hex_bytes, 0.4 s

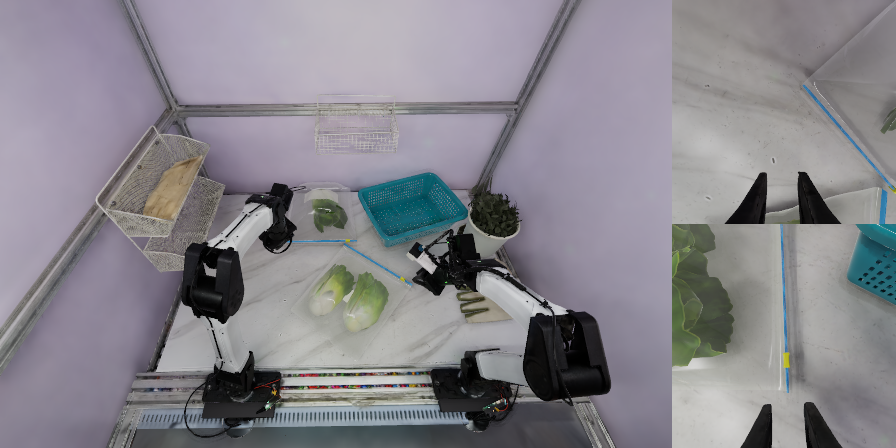R 250 783 445, -47 80 38, 63 -1 78, 21. L -185 749 556, -7 96 26, 68 -15 72, 21. Camera 874, -1 76 65, 100 1 0

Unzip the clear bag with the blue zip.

7FA7FD80B804803807C858028057FB8098007F9C72
